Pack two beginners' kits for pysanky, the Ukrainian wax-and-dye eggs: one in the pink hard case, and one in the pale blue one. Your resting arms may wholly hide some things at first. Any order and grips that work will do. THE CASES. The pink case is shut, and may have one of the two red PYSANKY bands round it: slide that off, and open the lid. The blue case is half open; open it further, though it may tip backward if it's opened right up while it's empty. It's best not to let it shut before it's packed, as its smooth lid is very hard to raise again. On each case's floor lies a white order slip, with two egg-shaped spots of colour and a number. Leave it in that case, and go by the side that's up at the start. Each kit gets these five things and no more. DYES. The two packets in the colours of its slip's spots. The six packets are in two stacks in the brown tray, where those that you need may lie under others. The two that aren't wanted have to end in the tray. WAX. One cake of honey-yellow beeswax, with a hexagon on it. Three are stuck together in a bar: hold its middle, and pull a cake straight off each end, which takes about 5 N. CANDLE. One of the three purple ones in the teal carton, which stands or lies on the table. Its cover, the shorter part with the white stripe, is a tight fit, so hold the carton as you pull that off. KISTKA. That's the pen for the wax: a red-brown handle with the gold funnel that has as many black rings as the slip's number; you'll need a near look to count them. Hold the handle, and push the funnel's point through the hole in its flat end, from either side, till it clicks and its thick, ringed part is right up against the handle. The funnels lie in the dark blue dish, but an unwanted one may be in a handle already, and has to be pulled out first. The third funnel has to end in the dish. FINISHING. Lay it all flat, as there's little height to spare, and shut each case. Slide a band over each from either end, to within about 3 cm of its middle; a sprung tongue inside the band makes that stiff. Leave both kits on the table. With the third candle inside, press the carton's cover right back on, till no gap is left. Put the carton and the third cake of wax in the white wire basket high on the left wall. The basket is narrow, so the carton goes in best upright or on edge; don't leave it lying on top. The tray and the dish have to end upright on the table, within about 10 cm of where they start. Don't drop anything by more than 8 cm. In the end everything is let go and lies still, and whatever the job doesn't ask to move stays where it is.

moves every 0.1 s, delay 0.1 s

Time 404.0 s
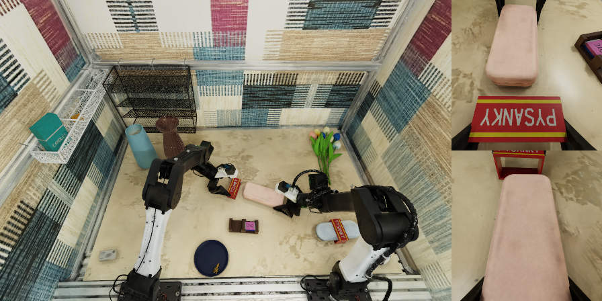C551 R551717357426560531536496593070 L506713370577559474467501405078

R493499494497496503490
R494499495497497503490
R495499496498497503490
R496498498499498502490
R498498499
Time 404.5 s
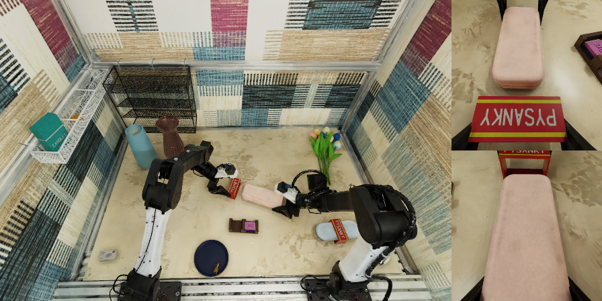C551 R549717356424559528534499594070 L506713370577559474467500405078

R499497500
R499497501
R500497502
R500497502
R500498502
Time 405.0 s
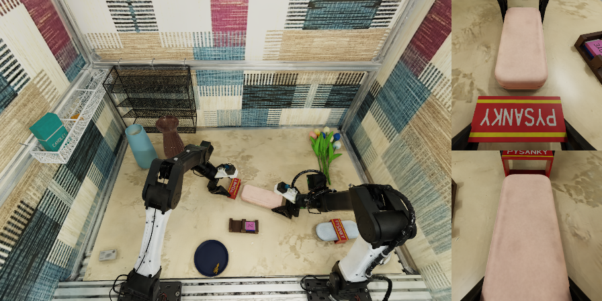C551 R549717355424559526533500594070 L506713370577559474467500405078

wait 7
R497498504501501501490 L499504500500500501490
R494498506502502503490 L498507500500500503490
R489500506501502503490 L496511499500500504490
R486504504499502503490 L495514499499500505490
R485507502497501502490 L494516498499500506490
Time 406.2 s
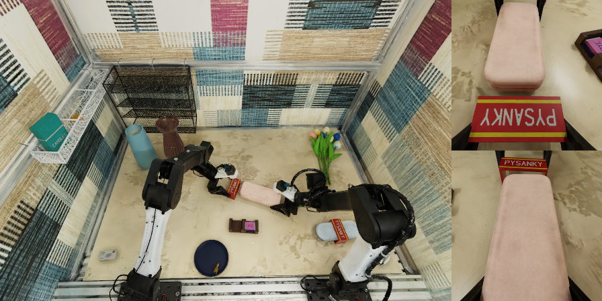C551 R547715357422556529533497594070 L506714370576560474467500405078

R486508502496502501490 L493519498499500507490
R486504504498502501490 L493520497498500507490
R486501508 L493521497498500507490
R484499511 L495519496498500506490
R481496513503501501490 L498517495498501505490
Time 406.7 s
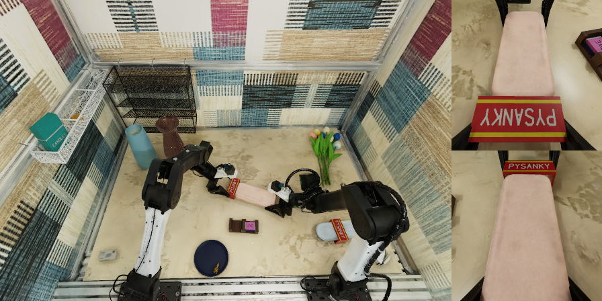C551 R542717357421556526533502594070 L505714371576560475468500405078

R477494515503501501490 L501515494498502504490
R476493514503501501490 L503512494498502503490
R473492513503500501490 L504511494498502502490
R474492514503500501490 L505510494498502502490
R475493513503500502490 L504510495
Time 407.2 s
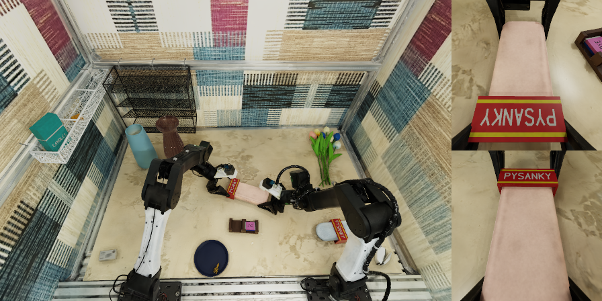C551 R534717360422557527533501594070 L505714370576560474468500405078

R477493513503501502490 L503510496
R481494511503501502490 L502510497
R483493511503501502490 L502510497
R485493510503501502490 L502510497
R485493510504500502490 L502510498
